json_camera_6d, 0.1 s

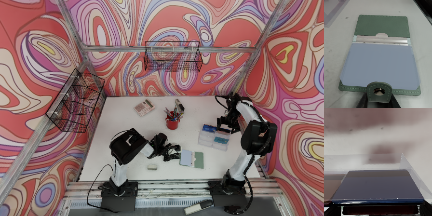R 412 149 872, -6 76 65, 96 23 -18, 89. L 105 316 873, 85 40 34, -9 75 -65, 21. Camera 888, 1 -63 -77
{"right": {"position": [0.412, 0.149, 0.872], "rotation": [0.287, -0.609, 0.739, 0.956, 0.228, -0.184], "gripper": 0.089}, "left": {"position": [0.105, 0.316, 0.873], "rotation": [0.514, -0.523, -0.680, -0.090, 0.755, -0.650], "gripper": 0.021}}

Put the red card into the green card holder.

{"right": {"position": [0.411, 0.153, 0.874], "rotation": [0.285, -0.603, 0.746, 0.957, 0.225, -0.183], "gripper": 0.090}, "left": {"position": [0.105, 0.316, 0.873], "rotation": [0.514, -0.523, -0.679, -0.089, 0.755, -0.649], "gripper": 0.014}}
